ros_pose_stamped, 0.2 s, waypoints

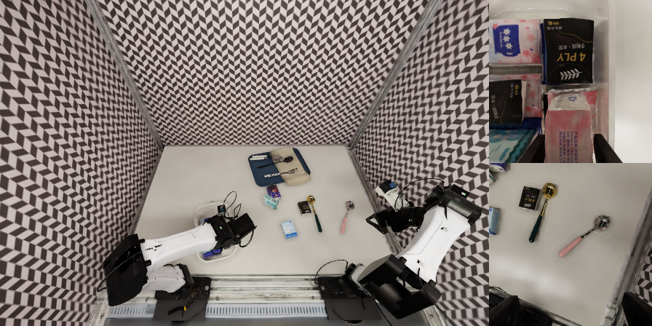R 183 -395 233, 44 20 -88, 38 -92 -2, 89. L 170 147 78, 37 8 -92, 21 -98 0, 40. Camera -113 69 885, 63 0 -77, 0 -100 -1
right_pose: {position: {x: 0.1832, y: -0.3946, z: 0.2328}, orientation: {x: -0.950, y: -0.186, z: -0.242, w: 0.058}}
right_gripper: {position: 0.0888}
left_pose: {position: {x: 0.1697, y: 0.1470, z: 0.0784}, orientation: {x: -0.975, y: -0.104, z: -0.193, w: 0.021}}
left_gripper: {position: 0.0399}

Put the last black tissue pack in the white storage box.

right_pose: {position: {x: 0.1842, y: -0.3941, z: 0.2329}, orientation: {x: -0.951, y: -0.188, z: -0.240, w: 0.061}}
left_pose: {position: {x: 0.1697, y: 0.1469, z: 0.1386}, orientation: {x: -0.975, y: -0.106, z: -0.193, w: 0.020}}
left_gripper: {position: 0.0402}
